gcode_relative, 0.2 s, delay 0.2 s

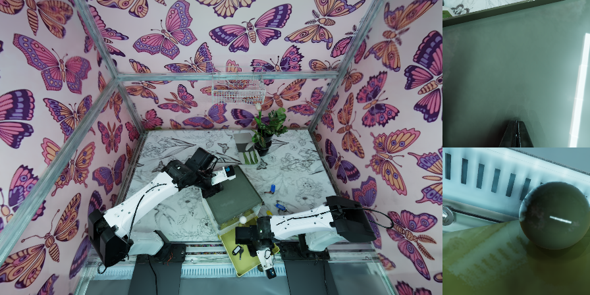R 7 -104 24, -5 -3 -100, -27 96 -2, 39. L 193 50 223, 13 -57 -81, -98 -22 0, 0. Camera -153 47 902, 64 0 -77, -1 -100 -1

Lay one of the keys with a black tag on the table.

T1 G91 G1 X0.1 Y0.9 Z0.1 A0.0 B0.3 C0.1 S26.9
T2 G91 G1 X0.2 Y0.6 Z0.0
